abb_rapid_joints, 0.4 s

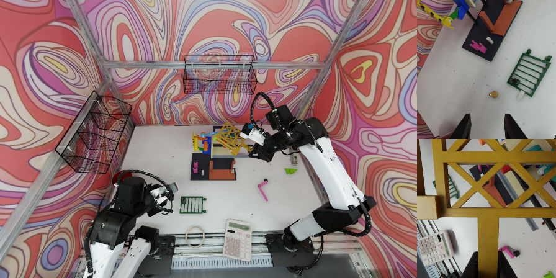R joints 26 89 113 -87 -18 -28, 263 -122 332, 24 46 -86, 85 -52 -5, 18. L joints -13 30 52 -67 12 51, 149 229 238, 62 -37 -69, -77 -46 -45, 34. Camera -123 65 890, 64 -2 -77, -2 -100 1
T_ROB_R: MoveAbsJ [26.2,89.4,113.1,-87.3,-17.5,-28.1], vmax, fine, tool0;
T_ROB_R: g_MoveTo 17.8;
T_ROB_L: MoveAbsJ [-13.1,29.6,52.5,-67.0,11.7,50.9], vmax, fine, tool0;
T_ROB_L: g_MoveTo 33.6;

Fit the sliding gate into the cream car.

T_ROB_R: MoveAbsJ [32.9,83.5,102.9,-85.3,-24.5,-20.7], vmax, fine, tool0;
T_ROB_R: g_MoveTo 0.0;
T_ROB_L: MoveAbsJ [-18.4,28.1,49.7,-62.4,11.4,58.7], vmax, fine, tool0;
T_ROB_L: g_MoveTo 35.1;
